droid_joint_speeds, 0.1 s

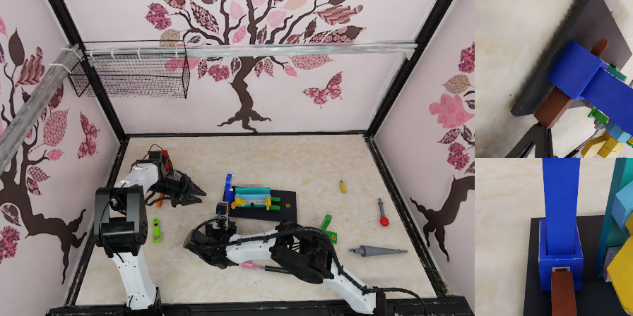R joints 69 137 90 -11 68 57, 320 100 36, 94 -15 -32, -16 -99 0, 2. L joints 2 113 79 -55 52 -27, 365 184 93, 4 -79 -62, 47 -53 71, 23. Camera -126 64 894, 64 -1 -77, -3 -100 0

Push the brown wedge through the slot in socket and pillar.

[-0.02, -0.01, -0.02, -0.01, -0.03, 0.00, 0.98, 0.00, 0.00, 0.00, 0.00, 0.00, 0.00, 0.74]
